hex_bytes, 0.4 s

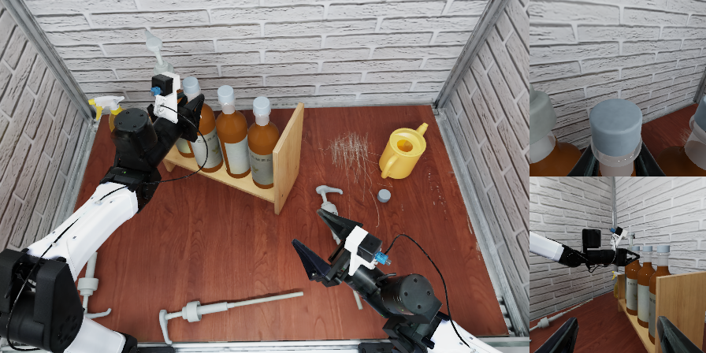R 66 591 243, -73 -29 62, 64 4 77, 70. L -174 563 543, 42 4 91, 91 0 -42, 29. Camera 892, -3 86 52, 100 3 0

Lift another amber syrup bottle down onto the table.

80080080080080080033786A7FF5FF80180D80FFFF
